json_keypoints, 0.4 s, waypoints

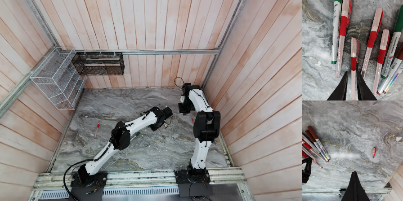R 374 -305 116, -2 0 -100, 0 -100 0, 0. L 332 -97 16, 23 9 -97, 59 -81 6, 21. Camera -122 -56 889, 63 -2 -78, -3 -100 0
{"right": {"points": [376.6, -305.3, 236.4, 374.2, -295.0, 116.5, 374.3, -315.0, 116.4]}, "left": {"points": [304.2, -107.9, 132.3, 344.0, -113.3, 17.4, 319.7, -80.0, 14.8]}}

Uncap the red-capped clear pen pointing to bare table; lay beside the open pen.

{"right": {"points": [376.7, -305.5, 236.4, 374.3, -295.1, 116.5, 374.3, -315.1, 116.4]}, "left": {"points": [304.6, -107.5, 131.3, 343.1, -111.1, 16.1, 321.1, -80.7, 14.0]}}
